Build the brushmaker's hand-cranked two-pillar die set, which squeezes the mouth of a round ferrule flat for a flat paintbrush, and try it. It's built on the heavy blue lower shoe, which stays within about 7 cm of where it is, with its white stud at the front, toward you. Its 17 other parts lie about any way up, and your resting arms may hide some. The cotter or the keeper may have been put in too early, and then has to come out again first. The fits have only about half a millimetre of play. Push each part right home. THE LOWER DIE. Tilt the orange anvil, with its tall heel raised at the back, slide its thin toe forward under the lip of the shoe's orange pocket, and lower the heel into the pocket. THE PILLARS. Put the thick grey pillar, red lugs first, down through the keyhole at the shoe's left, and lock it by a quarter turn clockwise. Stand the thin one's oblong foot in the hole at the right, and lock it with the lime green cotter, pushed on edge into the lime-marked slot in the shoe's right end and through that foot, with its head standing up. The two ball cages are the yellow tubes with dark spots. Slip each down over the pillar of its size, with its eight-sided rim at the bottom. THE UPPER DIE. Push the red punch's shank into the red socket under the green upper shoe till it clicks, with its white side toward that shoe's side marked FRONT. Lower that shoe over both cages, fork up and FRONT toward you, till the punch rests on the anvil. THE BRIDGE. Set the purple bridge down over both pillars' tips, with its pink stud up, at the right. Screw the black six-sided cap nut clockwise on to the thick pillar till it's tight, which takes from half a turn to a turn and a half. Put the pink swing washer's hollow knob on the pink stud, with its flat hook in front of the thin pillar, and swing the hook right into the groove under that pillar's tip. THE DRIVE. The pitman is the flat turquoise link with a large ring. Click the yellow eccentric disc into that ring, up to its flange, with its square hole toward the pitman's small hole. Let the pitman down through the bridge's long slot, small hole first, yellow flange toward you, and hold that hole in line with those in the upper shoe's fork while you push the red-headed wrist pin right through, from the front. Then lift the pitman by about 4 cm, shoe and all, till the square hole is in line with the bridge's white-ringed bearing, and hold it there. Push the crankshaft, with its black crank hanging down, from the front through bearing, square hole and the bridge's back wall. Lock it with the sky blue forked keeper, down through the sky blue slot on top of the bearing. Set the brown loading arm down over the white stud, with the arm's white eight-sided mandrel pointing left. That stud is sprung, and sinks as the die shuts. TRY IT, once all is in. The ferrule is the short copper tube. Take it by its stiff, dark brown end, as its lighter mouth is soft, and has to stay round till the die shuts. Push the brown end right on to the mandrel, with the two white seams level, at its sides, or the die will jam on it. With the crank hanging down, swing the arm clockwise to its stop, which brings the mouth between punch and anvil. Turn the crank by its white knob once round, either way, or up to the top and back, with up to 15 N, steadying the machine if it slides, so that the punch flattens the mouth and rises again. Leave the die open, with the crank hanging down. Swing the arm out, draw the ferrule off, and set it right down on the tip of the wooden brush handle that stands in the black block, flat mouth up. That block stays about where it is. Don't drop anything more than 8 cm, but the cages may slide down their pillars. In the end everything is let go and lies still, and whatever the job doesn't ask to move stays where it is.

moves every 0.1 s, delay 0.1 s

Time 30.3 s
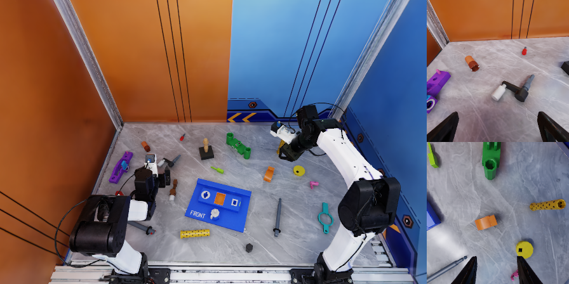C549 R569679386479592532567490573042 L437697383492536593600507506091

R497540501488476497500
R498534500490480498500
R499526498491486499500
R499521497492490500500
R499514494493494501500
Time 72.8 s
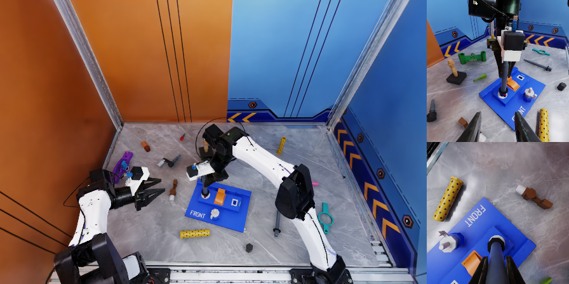C549 R490689357454586480453495588018 L455668345585524546547499412039

hold
hold
hold
hold
R501500501
R501501502
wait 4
R500501501
R500502502
R500503502
R501505501
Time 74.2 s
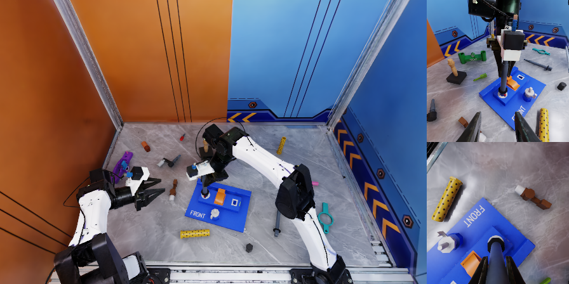C549 R490689357453586481453495588018 L455669345585525546547499412039

R501506501
R501507501
R501508501
R500509501
R501510500
R501510500499500499490
R501509499
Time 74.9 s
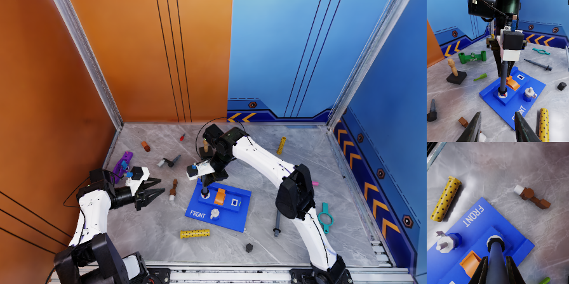C549 R490689358453586481454495588018 L455669345585525546547499412039

R500506500
R500506500
R500506500
R500506500
R500505500
R500503500
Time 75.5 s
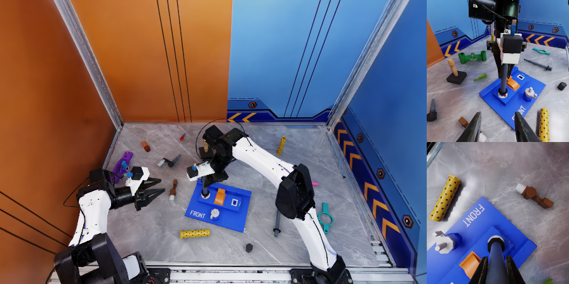C549 R490691358454586480454495588018 L455669345585525546547499412039

R500502500
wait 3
R499503500
R499505501
R499506501
R499507501
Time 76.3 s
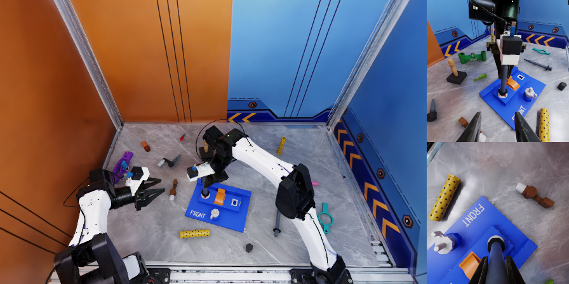C549 R490691358454586480454495588018 L455669345585525546547499412039

R499508501
R499509501
R499508500
R499507500
R500506500
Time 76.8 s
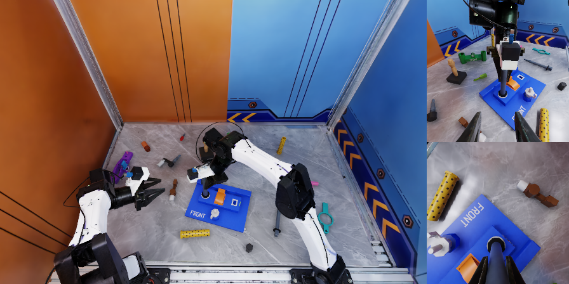C549 R490695358454586480454496588018 L455669345585525546547499412039

R501504499
R501504499
R500504499
R500504500
R500504499
